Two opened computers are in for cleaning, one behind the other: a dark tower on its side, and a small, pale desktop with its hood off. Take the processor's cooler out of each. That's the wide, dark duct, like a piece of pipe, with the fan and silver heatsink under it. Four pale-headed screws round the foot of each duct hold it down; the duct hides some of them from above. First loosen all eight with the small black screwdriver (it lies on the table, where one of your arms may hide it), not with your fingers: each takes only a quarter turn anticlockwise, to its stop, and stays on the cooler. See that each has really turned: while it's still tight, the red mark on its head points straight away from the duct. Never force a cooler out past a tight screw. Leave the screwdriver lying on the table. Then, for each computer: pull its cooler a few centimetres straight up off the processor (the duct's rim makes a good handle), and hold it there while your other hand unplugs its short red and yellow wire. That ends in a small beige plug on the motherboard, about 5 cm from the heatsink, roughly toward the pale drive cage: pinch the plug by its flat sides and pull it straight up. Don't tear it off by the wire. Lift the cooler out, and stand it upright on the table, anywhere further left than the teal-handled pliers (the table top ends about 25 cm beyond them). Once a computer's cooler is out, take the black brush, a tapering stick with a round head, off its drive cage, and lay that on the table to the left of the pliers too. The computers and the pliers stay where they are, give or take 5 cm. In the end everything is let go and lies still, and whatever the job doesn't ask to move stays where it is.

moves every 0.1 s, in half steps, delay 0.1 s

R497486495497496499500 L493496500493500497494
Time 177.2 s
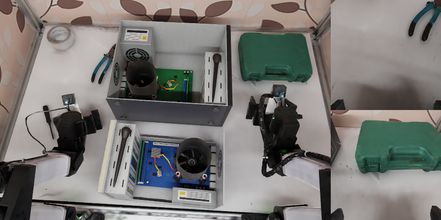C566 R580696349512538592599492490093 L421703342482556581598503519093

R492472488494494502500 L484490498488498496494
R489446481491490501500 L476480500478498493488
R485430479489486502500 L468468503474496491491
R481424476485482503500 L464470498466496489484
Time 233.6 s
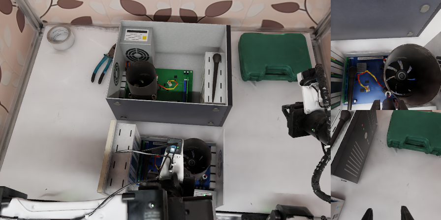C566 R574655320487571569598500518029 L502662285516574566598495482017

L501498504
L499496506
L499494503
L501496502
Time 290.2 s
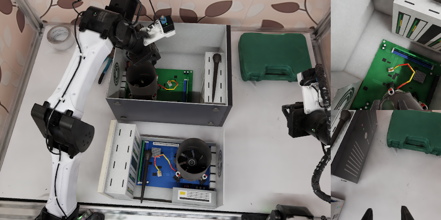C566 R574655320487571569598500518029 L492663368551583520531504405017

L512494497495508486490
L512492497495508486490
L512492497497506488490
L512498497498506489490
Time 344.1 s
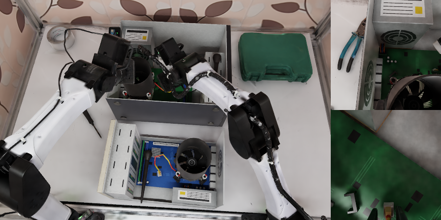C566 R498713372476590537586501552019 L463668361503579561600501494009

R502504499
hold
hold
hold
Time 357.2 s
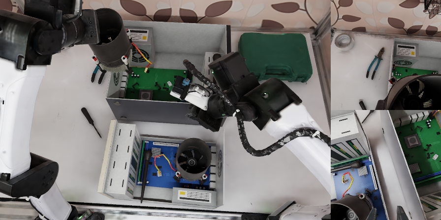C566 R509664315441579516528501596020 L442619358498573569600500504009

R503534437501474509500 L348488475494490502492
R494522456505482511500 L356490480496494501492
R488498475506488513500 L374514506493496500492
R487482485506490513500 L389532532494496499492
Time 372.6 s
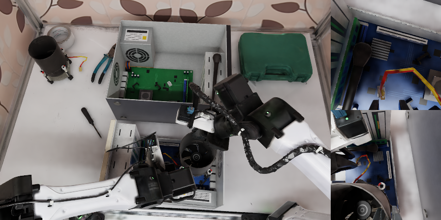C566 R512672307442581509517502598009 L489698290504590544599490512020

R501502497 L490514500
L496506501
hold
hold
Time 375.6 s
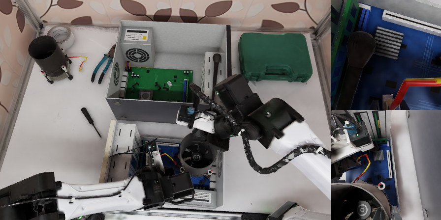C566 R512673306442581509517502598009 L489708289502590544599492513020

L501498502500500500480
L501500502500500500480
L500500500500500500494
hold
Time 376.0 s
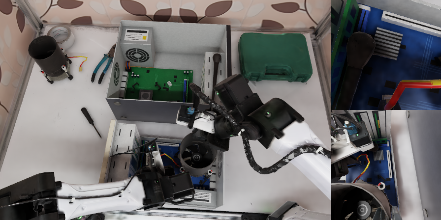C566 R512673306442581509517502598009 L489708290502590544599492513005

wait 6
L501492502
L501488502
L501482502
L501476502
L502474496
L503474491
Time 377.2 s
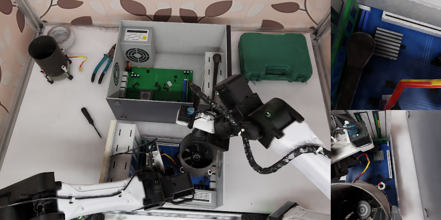C566 R512673306442581509517502598009 L489708289501590544599492513005

L503474491
L503478491
L503482491
L503484493
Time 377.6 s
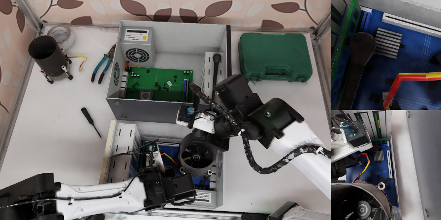C566 R512673306442581509517502598009 L488706289500589545599494513005

L505484497
L506484498
L506484498
L506488498
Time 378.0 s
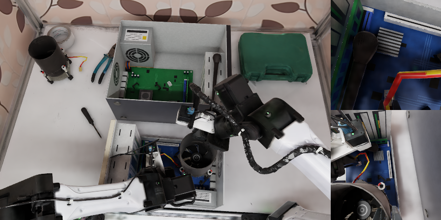C566 R512673306442581509517502598009 L489705289500589545599493513005

L505494497
hold
hold
hold
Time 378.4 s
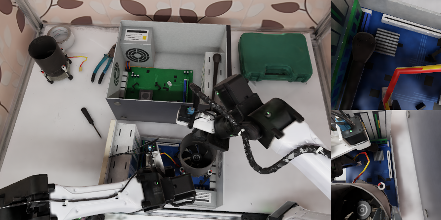C566 R512673306442581509517502598009 L489704288501590544599492513005

hold
hold
L501488502
L501474502
L501474497500500500517
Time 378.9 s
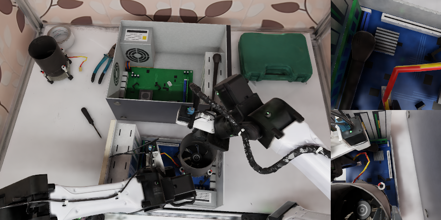C566 R512673306442581509517502598009 L489703288501590544599492513005

L497478492500500500517
L488450493499500503514
L480416499
L477384506501502502500
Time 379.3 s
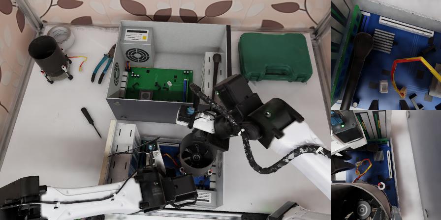C566 R512673306442581509517502598009 L490696288503590544599491513021

L469376504503506505500
L461386493507522514500
L457398483513538523500
L461412478520550525500
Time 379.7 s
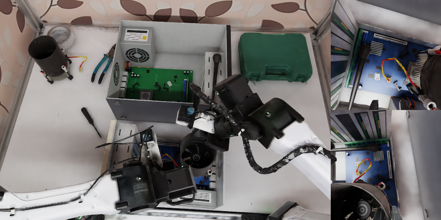C566 R512673306442581509517502598009 L489674287510588546599486506021

L468420478525558526500
L483434485526562521500
L495444493527564515500
L512454497529574507500
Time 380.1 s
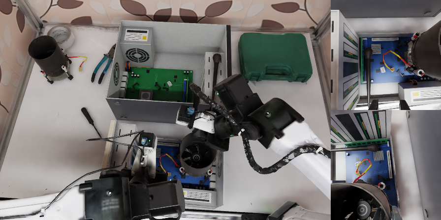C566 R512673306442581509517502598009 L487662282519585549597492476021

L528458495530584501500
L544470494531594496500
L561478490527600494500
L573484489524604489500
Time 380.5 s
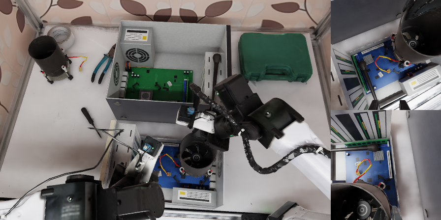C566 R512673306442581509517502598009 L489656280541579546579496438021

L583482490523606484500
L588482486519602482500
L591482484518600480500
L589484485516592482500
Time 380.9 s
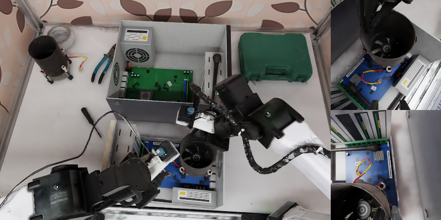C566 R512673306442581509517502598009 L498654280561574528545497411021

L589494488513586484500
L589500493510580486500
L593492497509574484500
L587484504506564481500
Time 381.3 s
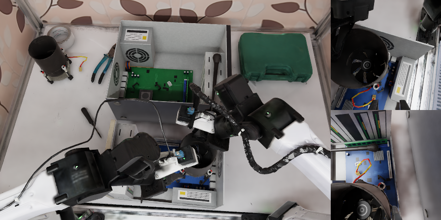C566 R512673306442581509517502598009 L508657280567574506511497401021

L579482506506556481500
L564490512506540481500
L556496518506526484500
L539496515505516487500
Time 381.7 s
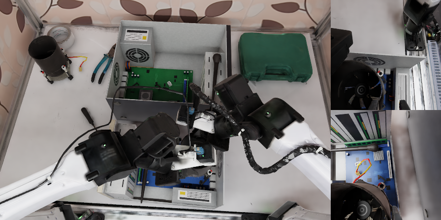C566 R512673306442581509517502598009 L516658280569572492492497400021

L531490513505510487500
L525484512505508487500
L523484513505506487500
L521486513505506487500
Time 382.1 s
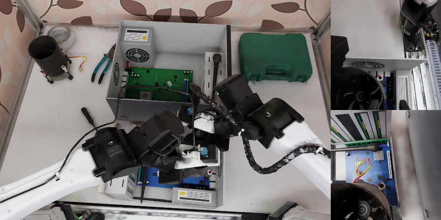C566 R512673306442581509517502598009 L517658280569572491489497401021

L521488513504506488500
L518490509503504491500
L513496505503504493500
L508496502
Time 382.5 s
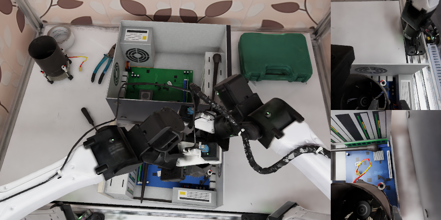C566 R512673306442581509517502598009 L520657282572569490487499401021

L504496502
hold
hold
hold
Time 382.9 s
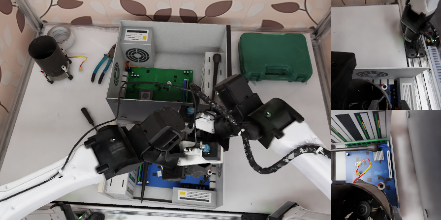C566 R512673306442581509517502598009 L520656282573567490486500401021

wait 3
L499520498
L500536500
L500540500
L496546498
L497540499
L497540499
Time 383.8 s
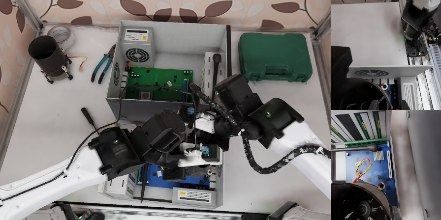C566 R512673306442581509517502598009 L521661282573568490486500401021

L497532499
L497528499
L497528499
L497532499
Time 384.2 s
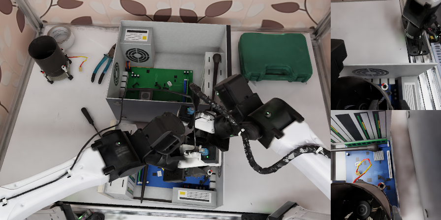C566 R512673306442581509517502598009 L521664282574567490486501401021

L496534498
L496532498
L494528499
L494524499
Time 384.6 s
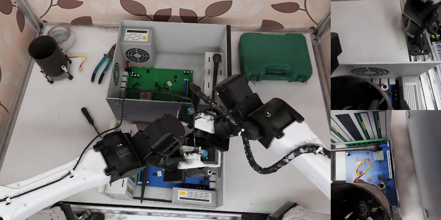C566 R512673306442581509517502598009 L521666282574567490486501401021

L494520499
L493520497
L493520497
L493520497
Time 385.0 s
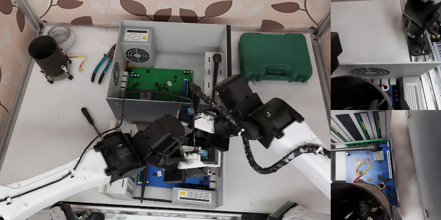C566 R512673306442581509517502598009 L521666282574566491486501401021

L493520497498498504479
L492520496497498507479
L488520496497498509490
L488520496497498509490
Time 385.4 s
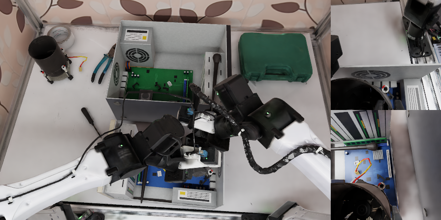C566 R512673307442581509517501599009 L522666282576565490486502401011

L488518496497498509490
L488518496497498509490
L488518496497498509490
L489516495496498508490
L491516497497498507490
L491514497497498507490
L491514497497498507490
R497498499 L491514497497498507490
R497498499 L491514497497498507490
L491514497497498507490
L491512497497498507490
L492512498497498507490
L492512498497498507490
L492512498497498507490
L491512497497498507490
L492512498497498507490
L492512498497498507490
L492512498496498505490
L494506499498500504490
L497502499500500500490
L500500500
R499496498500498500516
R499498498500498500516
R499498498500498500513 L503496501
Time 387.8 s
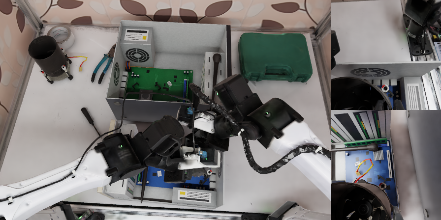C566 R510671306438579507516504599023 L518673281569572489487497401010

R512514504503502491500 L528452510508502480490
R517522508503504486500 L529452514508502480490
R517524508503504486500 L529452514508502480490
R517524508503504486500 L529452514508502480490
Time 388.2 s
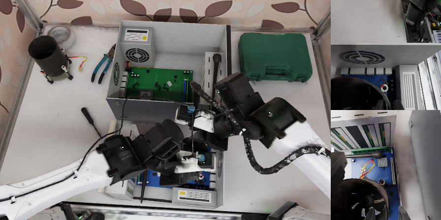C566 R510670306437578507516504599024 L517673281568572489487497401010

R515522504501502487500 L529454514508500480490
R511520502500502490500 L528454512508502480490
R509516499500500493500 L528454512508502480490
R504514499 L527458511509502482490
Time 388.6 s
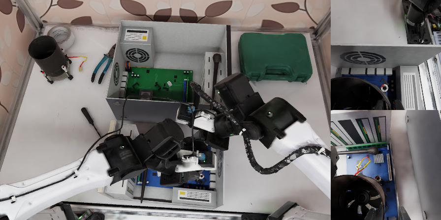C566 R512671307441580509518501598024 L518672281569572490488497401010

R502508499 L523464509508504483490
R500504500 L517476503505504487490
L510484500503504491490
L506490498503502493490
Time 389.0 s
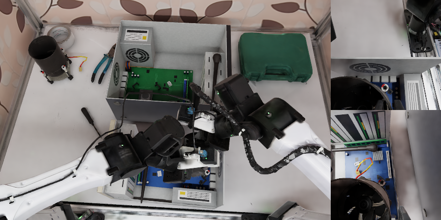C566 R512672307442581509517501599024 L521668283573567491487500401010

L503494498
hold
L498500497
L497502495
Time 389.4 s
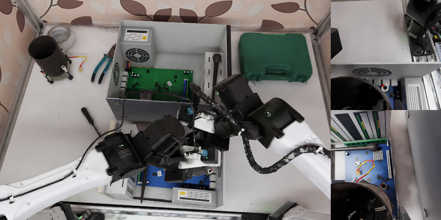C566 R512673307442581509517501599024 L522667283575566491487501401010

L495502496
L495502496
L495502496
L495502496
L496502498
L496502498
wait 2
